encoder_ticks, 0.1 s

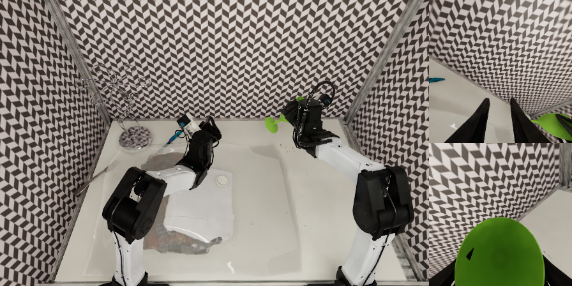R joints 12 109 82 4 18 47, 567 -237 228, 92 -12 -37, -33 -74 -59, 81. L joints -30 111 65 43 -26 -46, 520 96 222, 100 -6 -5, -1 -71 70, 32. Camera -109 67 878, 63 0 -78, 0 -100 0
2184,3285,2984,2098,2248,2579,81,1711,3314,2792,2542,1756,1530,32

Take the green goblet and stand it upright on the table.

2129,3298,2997,2098,2186,2444,76,1743,3356,2847,2463,1797,1608,33
